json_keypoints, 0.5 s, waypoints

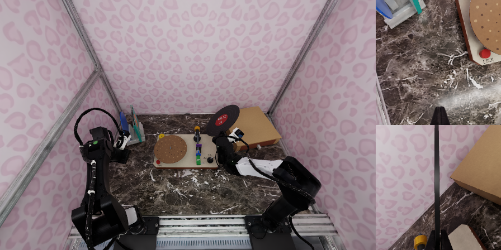R 410 -127 195, 97 -14 -20, -24 -68 -69, 4. L 273 374 192, 40 -11 -91, -26 -97 1, 0. Camera -115 61 888, 65 0 -76, -1 -100 -1
{"right": {"points": [293.6, -109.9, 219.3, 412.8, -119.0, 203.3, 406.9, -135.4, 186.9]}, "left": {"points": [225.3, 387.1, 301.3, 270.9, 364.1, 192.2, 276.0, 383.4, 192.1]}}

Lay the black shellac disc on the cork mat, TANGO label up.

{"right": {"points": [287.2, -99.9, 259.3, 406.8, -111.0, 250.9, 402.9, -125.5, 237.7]}, "left": {"points": [225.2, 387.3, 301.2, 270.7, 364.1, 192.1, 275.8, 383.5, 192.0]}}
